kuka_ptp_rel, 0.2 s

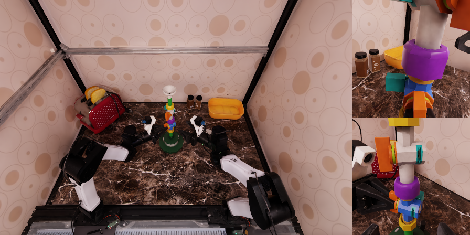R joints 22 75 33 37 -34 -3, 343 -104 237, 63 77 -6, 77 -63 0, 57. L joints -29 107 44 63 33 -8, 379 1 185, 49 -87 2, -87 -48 13, 9. Camera -131 -52 878, 64 -1 -77, -1 -100 1

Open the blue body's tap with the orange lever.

R: GRIP(58.5)
L: PTP_REL {A1 0.25, A2 -0.02, A3 0.28, A4 -0.51, A5 0.78, A6 -0.34}
L: GRIP(0.0)
